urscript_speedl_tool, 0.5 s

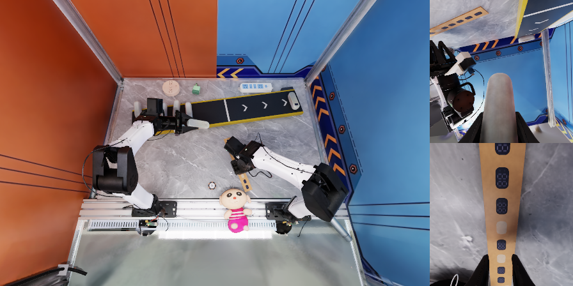R 130 812 183, 1 100 0, 94 -1 35, 26. L -84 681 354, 97 22 7, -3 -20 98, 34. Camera 853, 0 93 36, 100 0 0

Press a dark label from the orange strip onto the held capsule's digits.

speedl(in_tool([0.000, 0.001, 0.000, 0.00, 0.00, 0.00]), a=5) # right
rq_move(187) # right
speedl(in_tool([0.000, 0.001, 0.000, -0.01, 0.00, -0.01]), a=5) # left
rq_move(215) # left
